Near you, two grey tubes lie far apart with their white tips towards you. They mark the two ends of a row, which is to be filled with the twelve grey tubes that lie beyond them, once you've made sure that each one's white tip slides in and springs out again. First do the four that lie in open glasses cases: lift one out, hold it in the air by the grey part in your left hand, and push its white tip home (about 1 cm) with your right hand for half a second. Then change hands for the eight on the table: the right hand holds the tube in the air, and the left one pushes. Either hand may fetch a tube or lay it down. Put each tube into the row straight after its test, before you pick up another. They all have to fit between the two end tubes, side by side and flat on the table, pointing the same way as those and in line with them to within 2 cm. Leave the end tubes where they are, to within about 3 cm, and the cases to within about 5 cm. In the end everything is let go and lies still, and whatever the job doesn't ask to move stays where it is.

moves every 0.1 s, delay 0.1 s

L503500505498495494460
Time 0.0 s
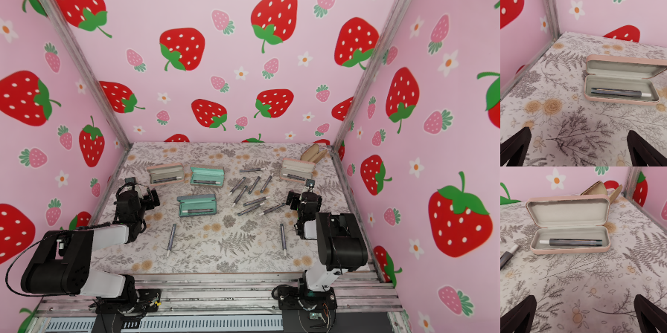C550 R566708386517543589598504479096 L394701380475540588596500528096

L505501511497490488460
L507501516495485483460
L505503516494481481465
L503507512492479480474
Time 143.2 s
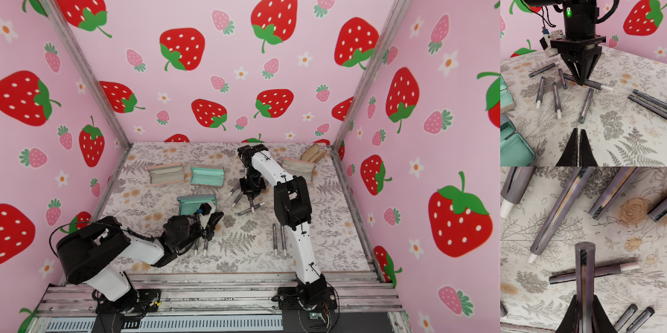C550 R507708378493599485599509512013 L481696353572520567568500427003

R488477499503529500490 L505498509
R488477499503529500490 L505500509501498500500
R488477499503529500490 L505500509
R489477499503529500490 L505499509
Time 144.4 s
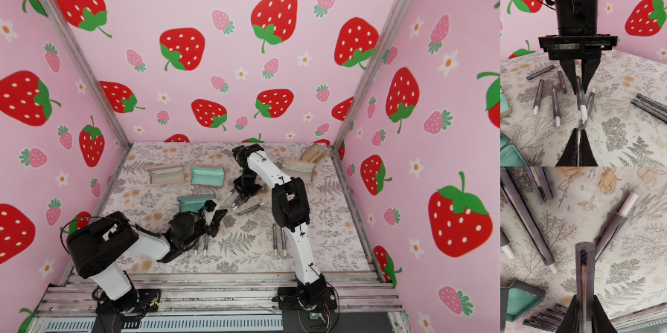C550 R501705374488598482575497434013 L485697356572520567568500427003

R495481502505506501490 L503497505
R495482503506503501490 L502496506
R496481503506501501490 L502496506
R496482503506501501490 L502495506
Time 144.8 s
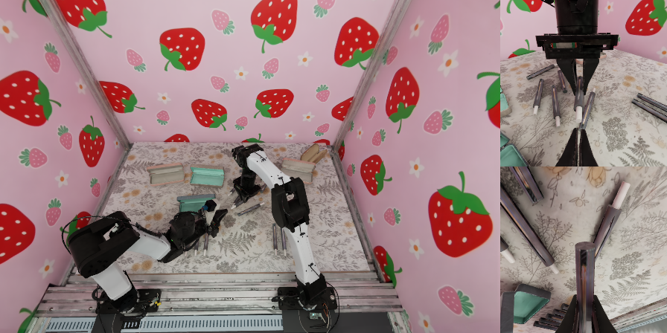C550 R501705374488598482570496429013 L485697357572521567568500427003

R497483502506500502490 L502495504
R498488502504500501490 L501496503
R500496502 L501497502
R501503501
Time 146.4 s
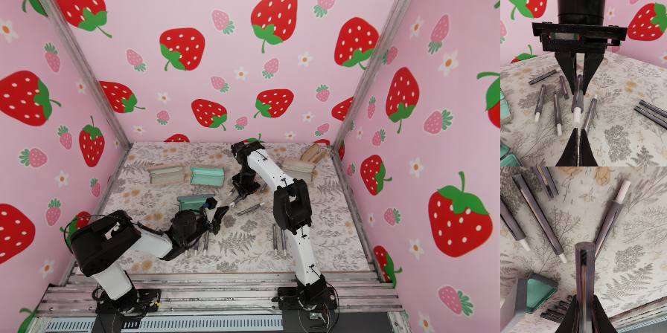C550 R500699374486598488569501428014 L486695359571517568569500428003

R500501500 L504508505
R500500500 L505509504
L508508507
L510507509
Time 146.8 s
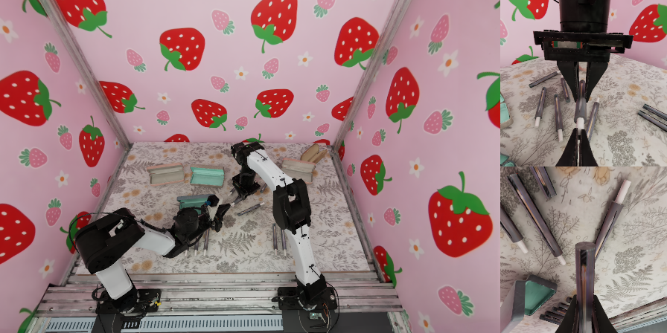C550 R500700375487598488569500428014 L488695362570517569570500428003

L511506510
R498498497 L510506509
R496498495498499503490 L508505508
R494498494498499503490 L508505507
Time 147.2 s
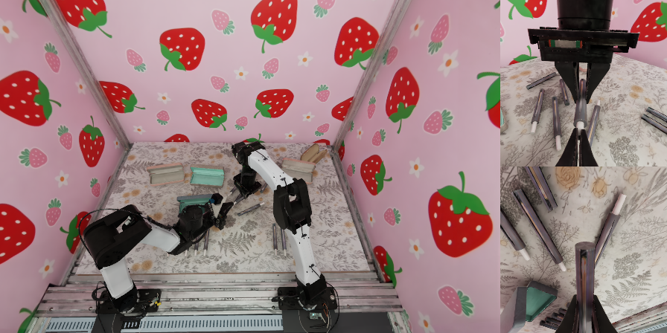C550 R502700376489599489569500427014 L490696364570517569570500428003

R493498493498499503490 L508505507499500501500
R493498493498499503490 L508505507
R492497492497499503490 L508504507
R491496490497498504490 L507503505
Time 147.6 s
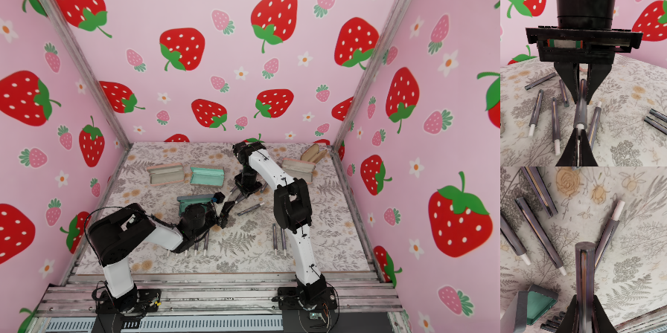C550 R503701377490599491568500427014 L492697366570518569570500429003

R489495489496498504490 L506502504
R488495488496498504490 L505502503
R488495488496498504490 L504501503
R488495488496498504490 L505502502
R488495488496498504490 L505501502
R488495488496498504490 L505501502
R488495488496498504490 L504502503
R488495488496498504490 L504501503
R488495488496498504490 L505501503
R488495488496498504490 L505501502
R488495488496498504490 L505501502
R488495488496498504490 L505501502
R488495488496498504490 L494499492
R488495488496498504490 L483497482
R488495488496498504490 L473495472
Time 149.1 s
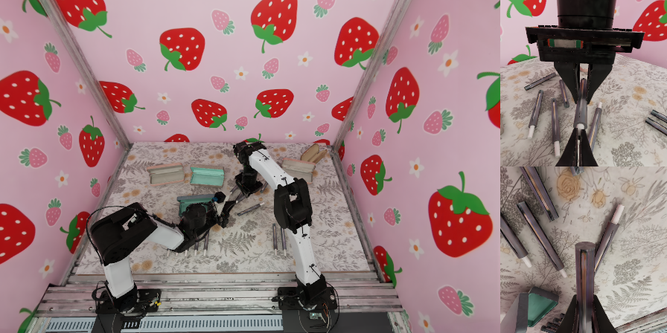C550 R503701377490599491568500427014 L491697366570518569570500429003

R492496491497499503490 L478496476
R500496498 L487499485
R508497505 L494501493
R510498507502501498490 L494502493
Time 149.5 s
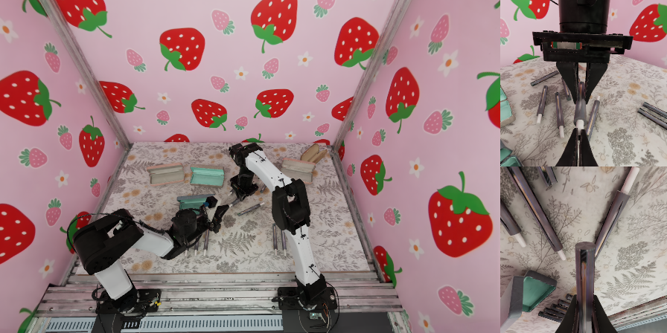C550 R498700373485598486570500429014 L486695360570517569570500429003

R510498506502501498490 L494502492
R509499506502501498490 L494503492
R515503496505493497490 L493503492
R522507486507486497490 L493502492
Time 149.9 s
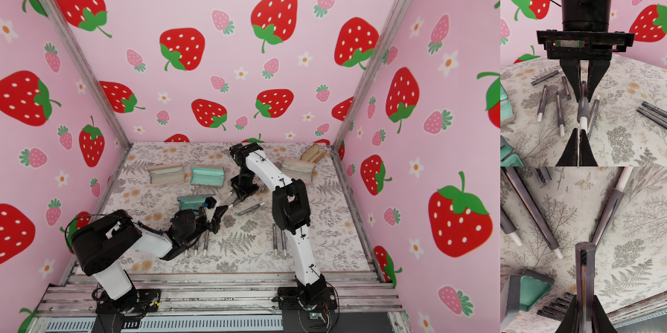C550 R498700372485597483571499429014 L485695360570517569570500429003

R528509478509480497490 L493501492
R528506480513477498490 L493500492
R526506486516475499490 L493501492
R526509486516473499490 L493502492
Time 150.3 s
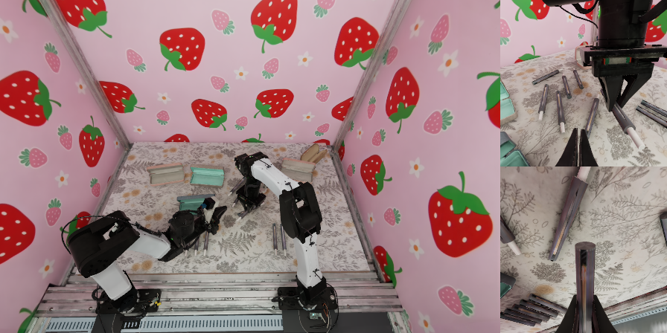C550 R506703360490598480581496442014 L484695359570517569570500429003

R526511487516473499490 L493502492
R526512486515473499490 L493502492499501501500
R525512486515473499490 L493502491
R524513487515472498490 L493503491
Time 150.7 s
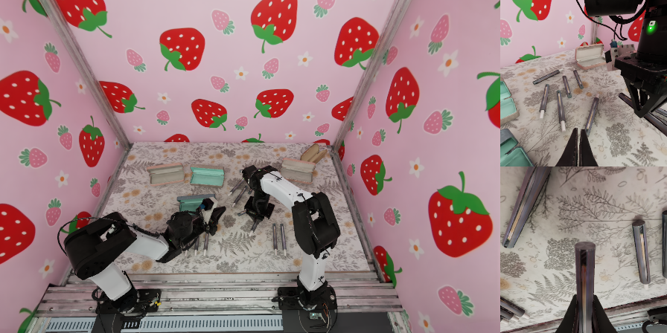C550 R515706349494599485593500463014 L483694358570517569570500429003

R522517488515473498490 L494501491
R519519491515475498490 L494499492
R514517498513479498490 L495499493
R508517506512485499490 L495500493
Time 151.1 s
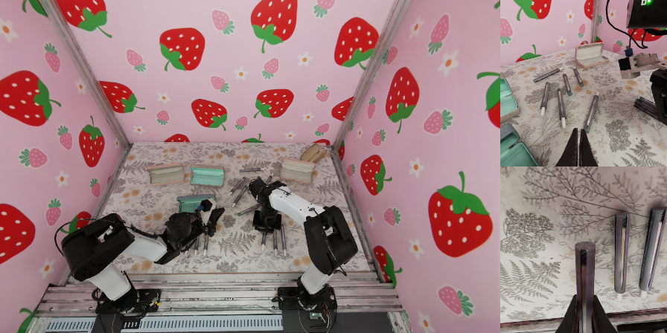C550 R523711339497599490599501486014 L482694356570517569570500429003

R503518512511489499490 L496501493
R502519512510492499490 L496502493
R502517512509494499490 L496502494
R501515512509495499490 L496502494
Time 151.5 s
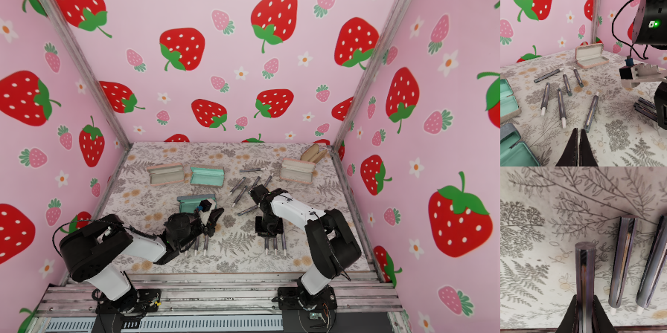C550 R524716338498600493600502496014 L481694356570517569570500429003

R502514511508496499490 L496501494
R502514510507497498490 L496501494
R503514509507497498490 L497502495
R503515509507497498490 L498503497
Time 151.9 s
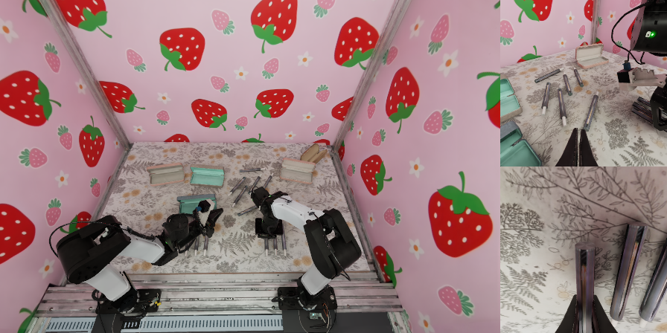C550 R524718339497600496600503498014 L480693355570516569570500429003

R503513508506497497490 L499504498
R503510509506498497490 L500503499
R502508509505498497490
R503508508505498497490
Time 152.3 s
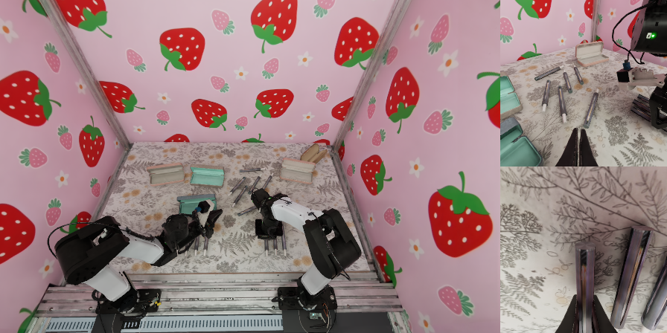C550 R524720339497600497600503499014 L480694355570518569570500429003

R503507507505498497490
R503507508505499497490
R503506506504499498490
R502504505
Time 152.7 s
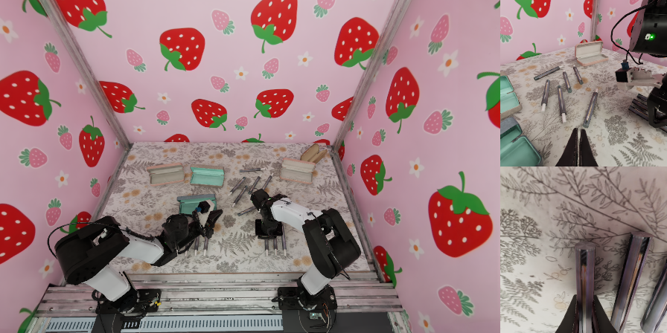C550 R524721340498600499600502501014 L480695355570518569570500428003

R501502503
hold
hold
hold
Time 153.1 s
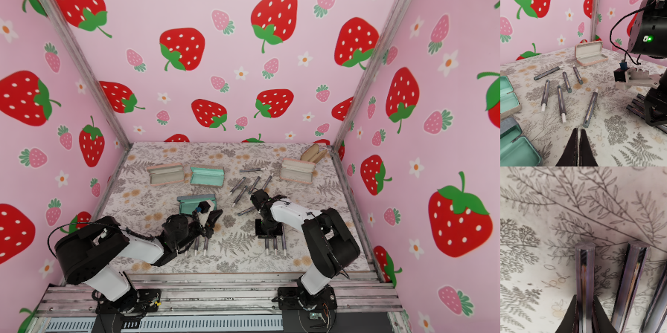C550 R524722341499600502600501501014 L480695355570518569570500428003

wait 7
R500500498499500500516
R500500499499500500516
R500500499499500500514
hold
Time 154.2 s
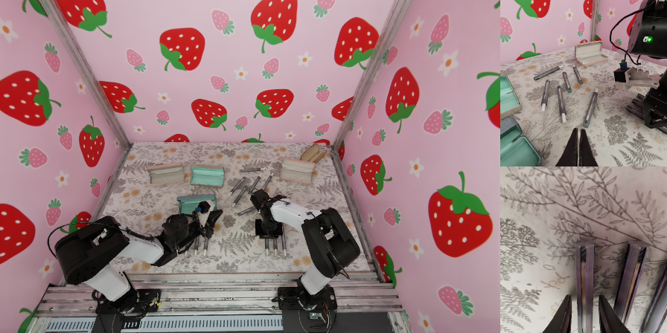C550 R525722341499600501600501501028 L480695355570518569570500428003

hold
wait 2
R499484501506500504500 L498499500
R499469501511499507500 L497500500
R499464502513499508500 L497500499
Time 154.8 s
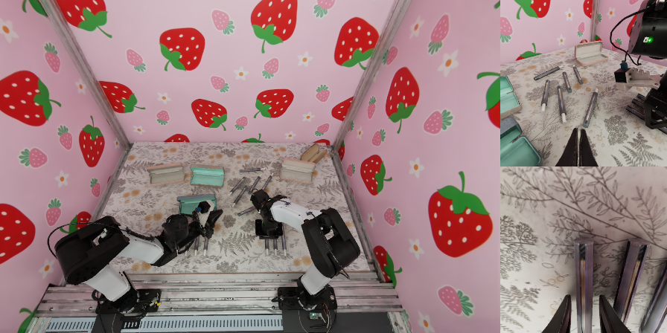C550 R525719340497600503600502501028 L480695355571518568570500428003

R498467503510491505500 L495500499
R499477503505483501500 L493500500
R498482505503477497500 L492499500
R495478511504473498500 L493499500
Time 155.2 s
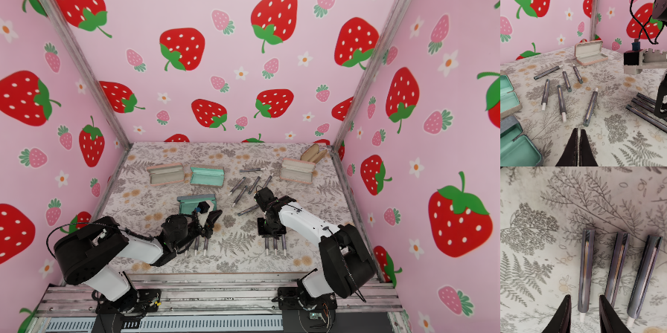C550 R525712340494599510599505511028 L479695355571518568570500428003

R492479516505471498500 L493499499
R493482518505471498500 L493500499
R492487518504470497500 L492500499
R492488519504470497500 L492501499
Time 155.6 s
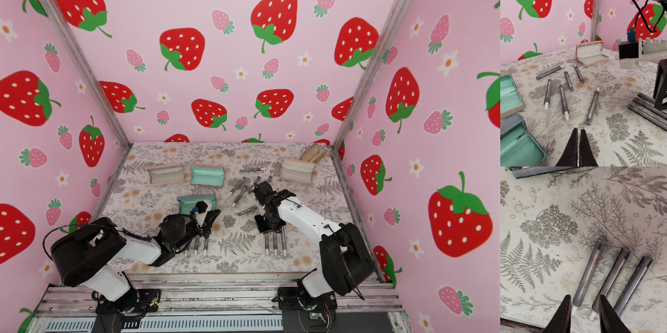C550 R523707344493599511593502537028 L478694355571518568570500428003

R492489522504471497500 L493500499
R492490523504471497500 L493501499
R493491523504471497500 L493500499
R493492523505470497500 L492500499
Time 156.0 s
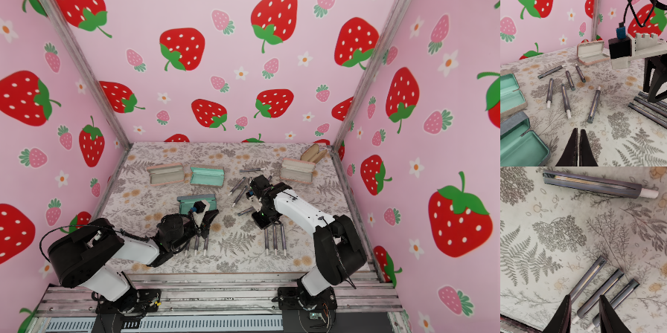C550 R520705349494599510576498565028 L476695354571518568570500428003

R493493523505470497500 L493500499
R492493524505471497500 L493499499
R492493524505471497500 L493500499
R493493524505471497500 L493500499
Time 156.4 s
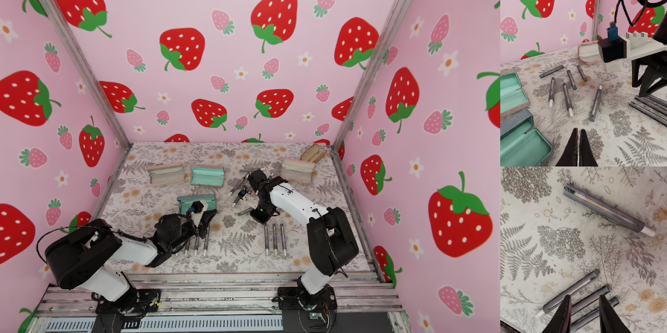C550 R518705354494599510557495582028 L474694354571518569570500428003

R494493524505471497500 L493501499
R494494524504471497500 L493501499
R493494524504471497500 L492501499
R493495523504470497500 L493500499
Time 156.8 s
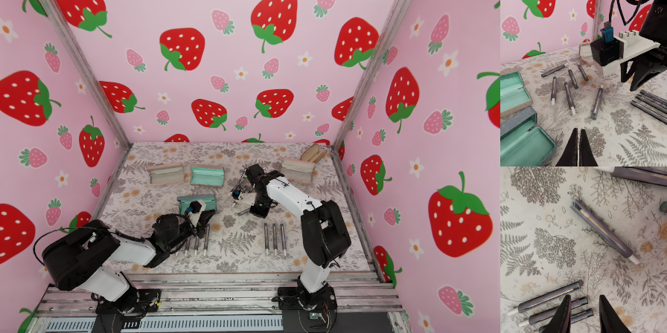C550 R516704360494599511532491594028 L473694355571518569570500428003

R493495522504470497500 L493501499
R494495522504470497500 L493501498
R494495523504471497500 L493501498
R494496522504471497500 L493500498
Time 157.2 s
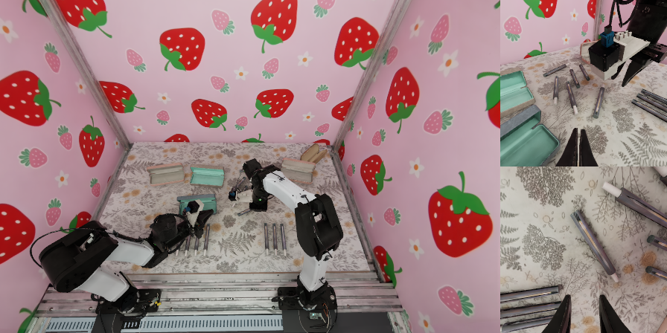C550 R513704366494599512503489599028 L471694355571518569570500428003

R496496516503479498500 L495501499
R496497514503481498500 L495502499
R497498513502483498500 L495502499
R496498515502483498500 L495502499
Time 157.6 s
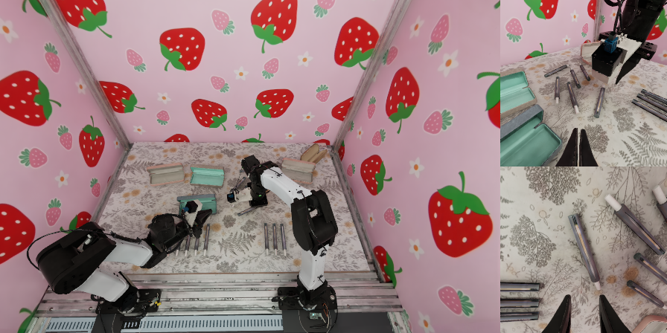C550 R512704370494599512480487597028 L470694355571517569570500428003

R497498513502487499500 L495502499
R499500509502488499500 L496502498
R500502507502487499500 L495503498
R499504508502486499500 L495502499
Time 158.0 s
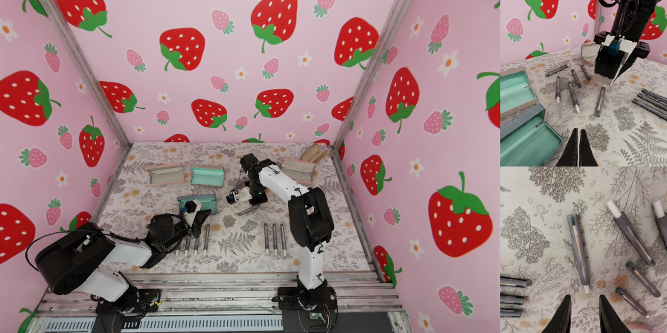C550 R511705372494599512466486593028 L469694354571517568570500428003

R499506508502487499500 L495502499
R499504508502491500500 L496501499
R499501507503495501500 L497502498
R500500506502497501500 L497502499
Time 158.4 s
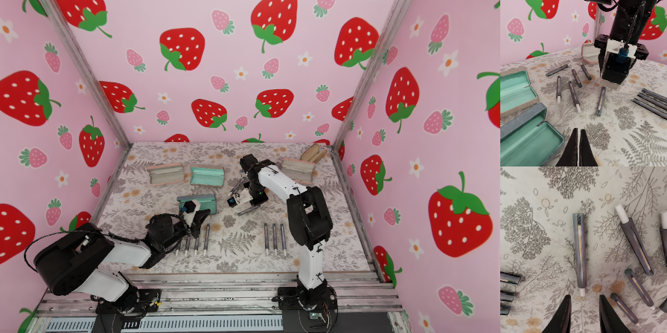C550 R511706373494599512455487588028 L468694355571517568570500428003

R500500505 L497503499
R501500504 L497503499
R501500504 L498502499
R500500503
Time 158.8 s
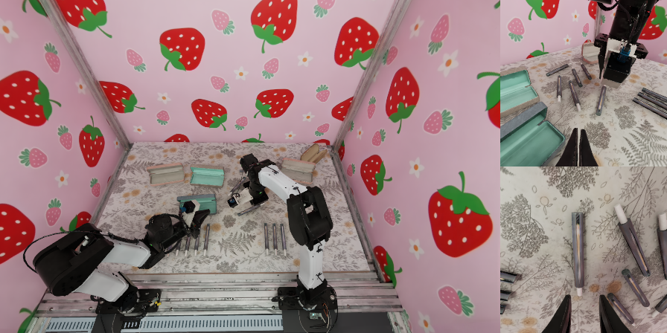C550 R511706374494599513453486587028 L468694354571517568570500428003

R499500502
hold
hold
hold
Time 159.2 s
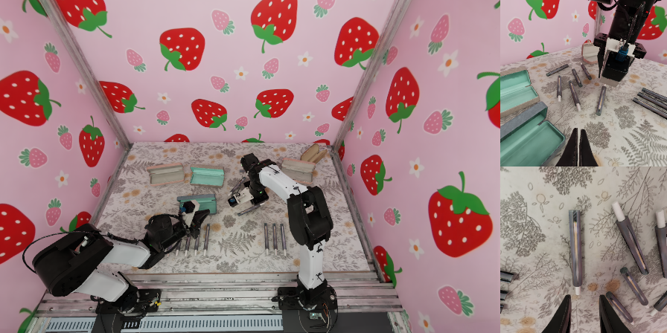C550 R511706374494599514454485587028 L468694354571517568570500428003

hold
R500514500497501499500
R501524500494501497500
R501530500493501496500
R501520501495501497500
R500512503497502499500
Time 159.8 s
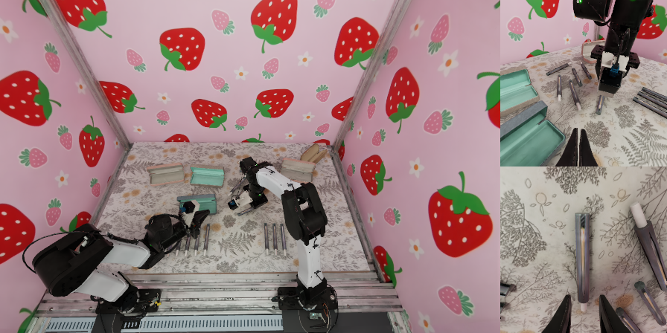C550 R511714373497600506453493588028 L468694354571518568570500428003

R500507504499502499500
R499508504498502499500
R499510503
R499508503498502499500
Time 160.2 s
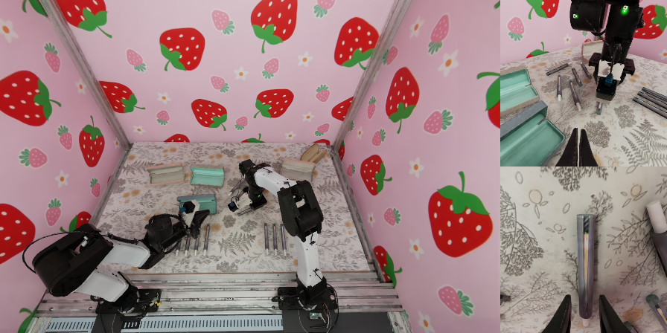C550 R511719374499600503453497588028 L468694354571518568570500428003

R500506502
R500505502498502499500
R500505502
R500505502
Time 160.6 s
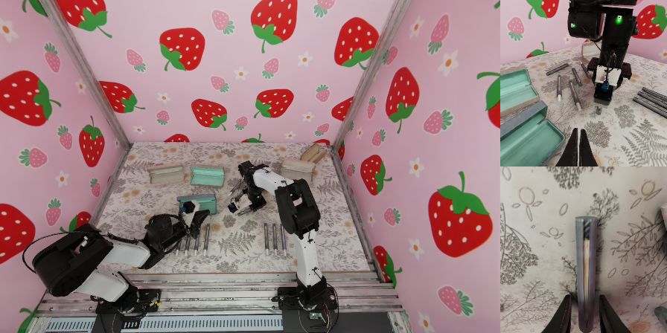C550 R511722374500600501453499588028 L468694354571518568570500428003

R500502501
hold
hold
hold
R500500501499502500472
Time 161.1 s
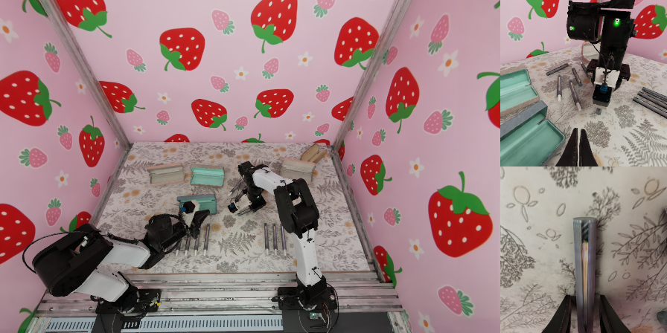C550 R511723374500600501453500589028 L468694354571518568570500428003

R500500501499502500472
R500500501499501500487
R500500501500501500487
R500500500500500499487
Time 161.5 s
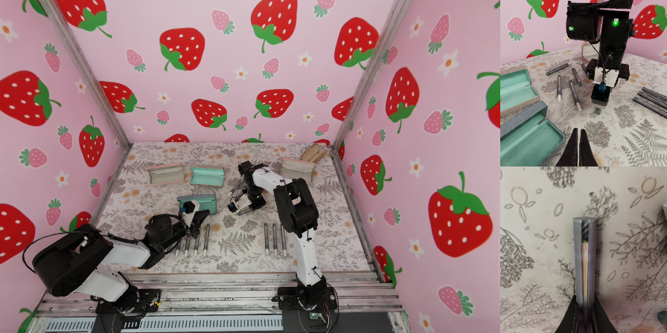C550 R511723374500600500455500589014 L468694354571518568570500428003

hold
R500485501503501501490 L502500500
R500470501507503503490 L503500500
R500465501508503504490 L504500500
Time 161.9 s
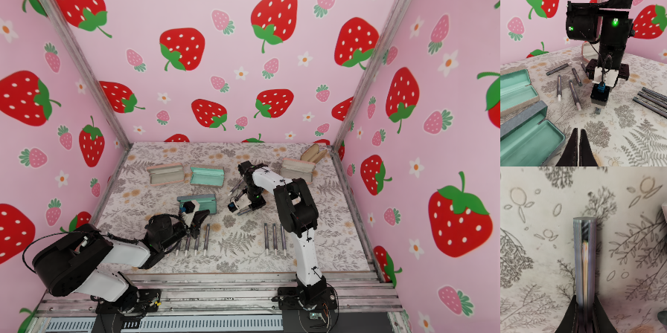C550 R511722374500600500456501590014 L468694354571518568570500428003

R500464500507511504490 L505501501
R500470499504517504490 L506500501
R501480496500523503490 L507500501
R501482495498526503490 L508501502
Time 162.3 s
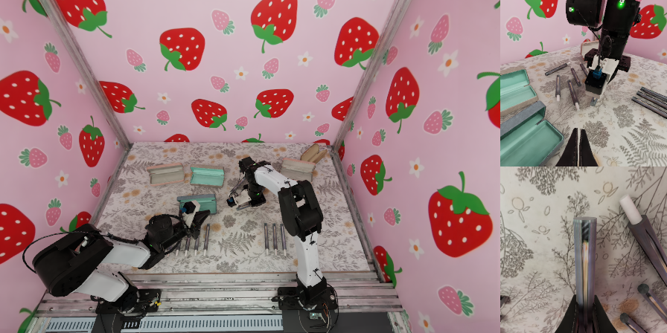C550 R511716375497600505465494594014 L468694354571518568569500428003

R500480496498528503490 L508501504
R499479497499528504490 L509500504
R498480497498529503490 L509497505
R499481496498529503490 L509495505
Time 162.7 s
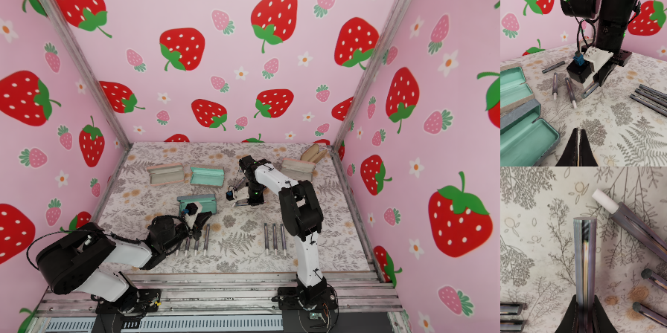C550 R511714375497600503491497600014 L470696353571519567569500427003

R498480496498529503490 L509496506
R498483495497529503490 L509496506
R497483495497529503490 L509497505
R497483496497529503490 L509496505
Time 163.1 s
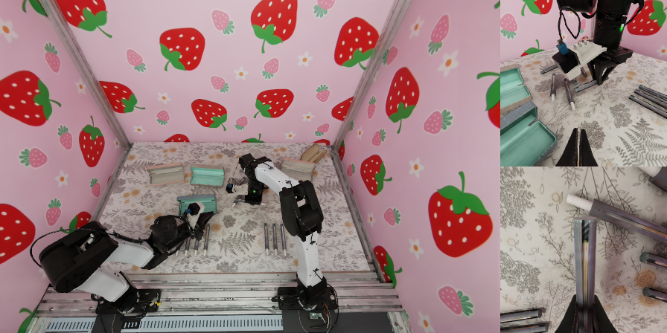C550 R510711375496600502519499598014 L472696353571520567569500427003

R496485496497529502490 L509495505
R496486495496529502490 L509495505
R496487495496529502490 L509495505
R495489494495528502490 L509496505
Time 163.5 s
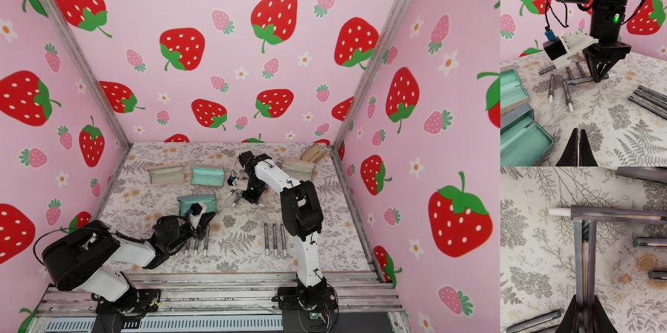C550 R509708375494600501545502589014 L473696353571520567568501427003

R495491494495528501490 L509495506
R494492494495528501490 L510494506
R493492494495528501490 L510494505500499498500
R493492494495528500490 L510496505
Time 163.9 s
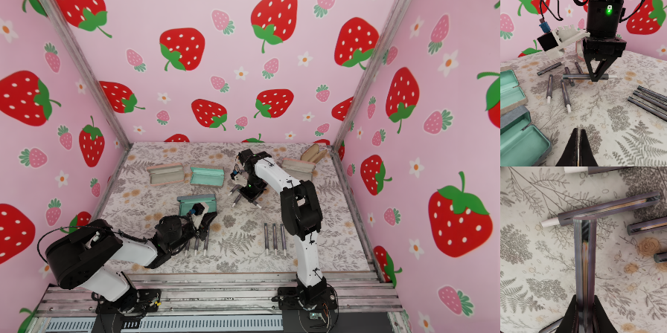C550 R508706375492600498568506573014 L475696353571520567568501427003

R493492494495528500490 L509497505
R492492494495528500490 L509500505
R492492492495528500490 L509502505
R491492492495528500490 L509503505
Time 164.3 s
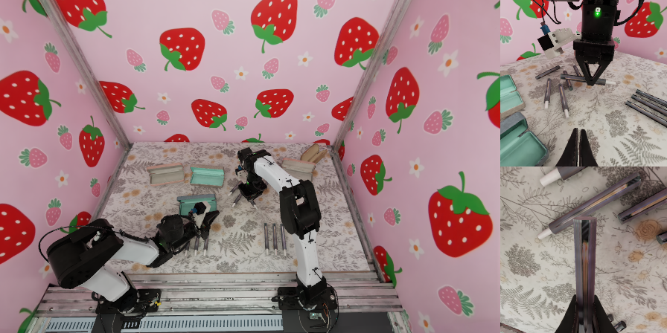C550 R507705375491600496586509551014 L477695353572518567568501427003

R490492492495528500490 L509502505
R490493493495528499490 L509502505
R490493494495527499490 L509501505
R491493493495527499490 L509501506
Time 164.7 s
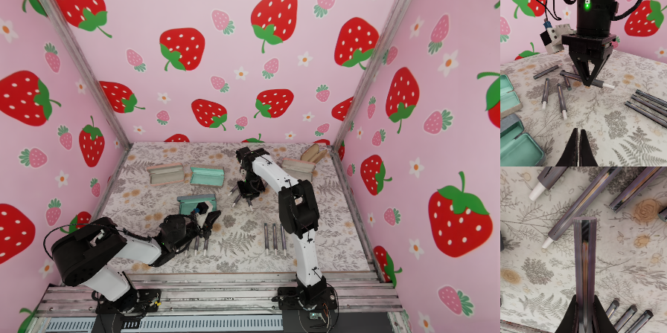C550 R505704374490599494596511524014 L479695354572519567568501427003

R491493493495527499490 L509501506
R492493493495528498490 L509501507
R491493493495528498490 L509502507
R491493493495528498490 L509501507
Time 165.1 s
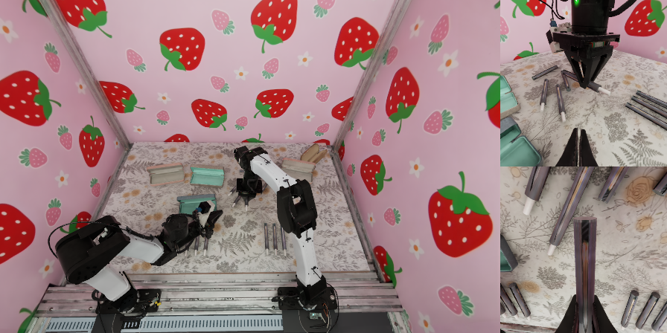C550 R503703374489599492599511497014 L480695355572519567568501427003

R492493493495527498490 L508502507
R492493493495527498490 L508501506
R492493493495527497490 L508501507
R492494493494527497490 L508501507
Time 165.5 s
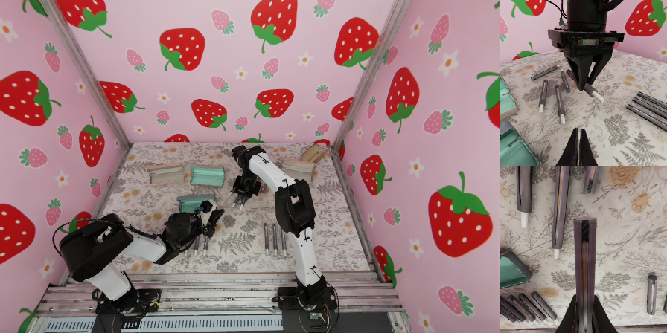C550 R501702374487599491595509469014 L482696356572519567568501427003

R492494493494528497490 L508501507
R493494492494528497490 L508501507
R493493492494528496490 L509500507
R493493492494527496490 L509501508
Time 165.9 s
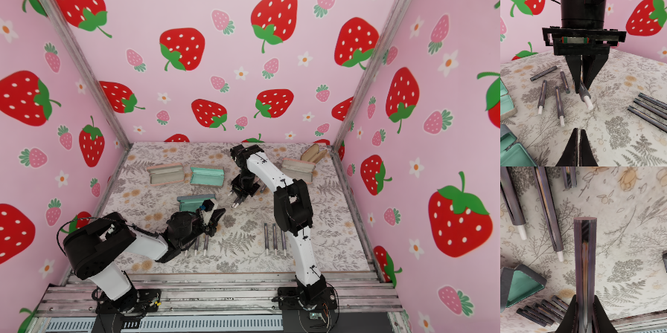C550 R499701373486598488581505441014 L483696357572520567568501427003

R494494493496519497490 L507500506
R497496492497511497490 L506501505
R499496493498505497490 L505500504
R500496494499502498490 L505500503
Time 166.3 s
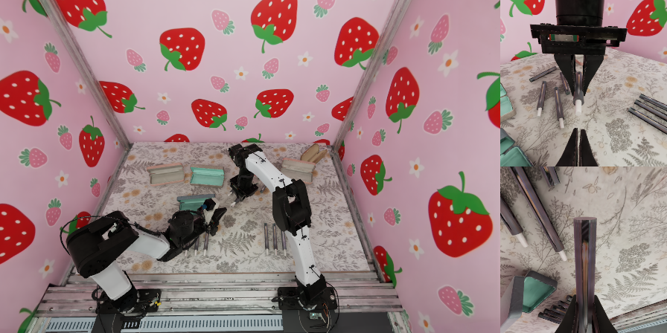C550 R497701373485598488570502429014 L484696358571520567568501427003

R499496494 L504500503
R500496494 L504500503
R500496495 L504500503
R501496496 L502499502
